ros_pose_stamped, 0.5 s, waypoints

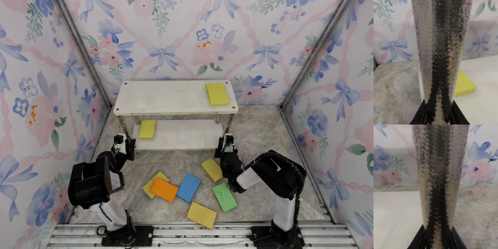R 404 -119 115, 100 -1 -6, -1 -100 -2, 26. L 390 344 123, 96 -25 -9, -25 -97 0, 26. Camera -113 69 872, 63 0 -78, 0 -100 0
right_pose: {position: {x: 0.4036, y: -0.1185, z: 0.1147}, orientation: {x: -0.728, y: 0.009, z: -0.685, w: 0.003}}
right_gripper: {position: 0.0256}
left_pose: {position: {x: 0.3904, y: 0.3436, z: 0.1232}, orientation: {x: 0.730, y: -0.096, z: 0.671, w: 0.085}}
left_gripper: {position: 0.0257}

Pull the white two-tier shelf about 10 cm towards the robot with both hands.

right_pose: {position: {x: 0.3950, y: -0.1169, z: 0.1209}, orientation: {x: -0.728, y: -0.002, z: -0.685, w: -0.003}}
right_gripper: {position: 0.0163}
left_pose: {position: {x: 0.3849, y: 0.3432, z: 0.1318}, orientation: {x: 0.722, y: -0.094, z: 0.679, w: 0.093}}
left_gripper: {position: 0.0161}
